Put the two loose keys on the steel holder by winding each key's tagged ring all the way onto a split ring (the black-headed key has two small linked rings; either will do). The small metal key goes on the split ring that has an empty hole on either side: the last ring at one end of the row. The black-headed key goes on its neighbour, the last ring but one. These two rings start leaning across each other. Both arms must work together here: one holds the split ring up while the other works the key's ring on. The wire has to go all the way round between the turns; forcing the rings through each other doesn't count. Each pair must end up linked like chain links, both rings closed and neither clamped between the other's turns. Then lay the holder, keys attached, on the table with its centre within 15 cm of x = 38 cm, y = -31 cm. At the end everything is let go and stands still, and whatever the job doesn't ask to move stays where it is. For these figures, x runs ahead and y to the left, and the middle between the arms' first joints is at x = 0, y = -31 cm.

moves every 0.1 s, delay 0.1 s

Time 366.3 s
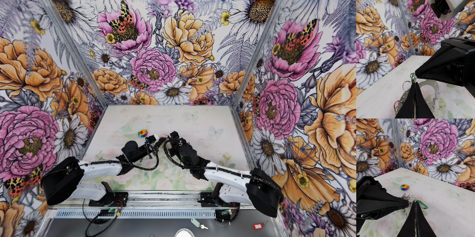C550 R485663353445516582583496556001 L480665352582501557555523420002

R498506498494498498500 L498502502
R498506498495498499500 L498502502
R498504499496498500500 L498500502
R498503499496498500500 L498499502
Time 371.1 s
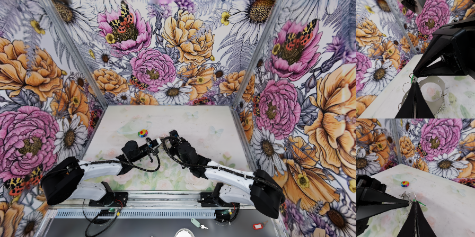C550 R486664353445522581583497556001 L480666352583502555549544425002

R499504498497498499500 L499500502
R499504498498498499500 L499500502
R499503498 L499500502
R499504498 L499500502
R499504498 L498500502
R499505498 L499500502
R498507499 L499500502
R498509499 L499500502
R498510499 L499500502
R498508498 L499500502
R499507498 L499500502
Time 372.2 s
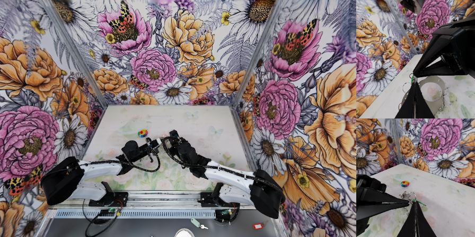C550 R486664353445522581582497556001 L480666352583502555549545425002

R500506497498498499500 L499500502
R501504496498498499500 L499500502
R500505496498498499500 L499500502
R500505496498498499500 L499500502
R500506497 L498500502
R499507497 L498500502
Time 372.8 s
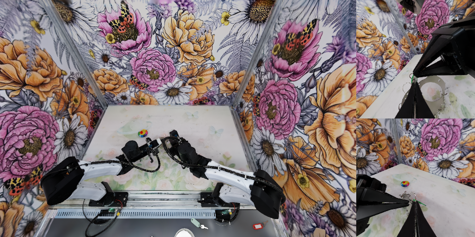C550 R486664353445522581582497557001 L480666352583502555548545425002

R499507498 L498500502
R499507497 L498500502
R499507497 L498500502
R499507497 L498500502
R499507497 L498500502
R499506497 L498500502
R499506497 L498500502
R499507497 L498500502
R499507498 L498500502
R499506497 L498500502
R499507497 L498500502
R499506497 L498500502
R499506497 L498500502
R500507497503499503500 L498500502497498498499
R500507496507499506500 L498500502495498497499
R500506496512498509500 L498500502492498495499
R500505497514499510500 L498499503490498493499
R499502498506499503500 L497497504493498494499
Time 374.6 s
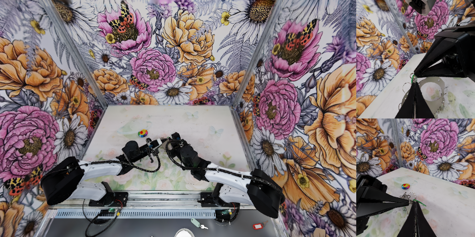C550 R486666352443511582582500557001 L480667352584505555548542423002

R498499498498499497500 L497495503498498496499
R498496499491499492500 L497492503502498498499
R498497499487499489500 L497492503504498499499
R498499499484499488500 L497495503505498501499
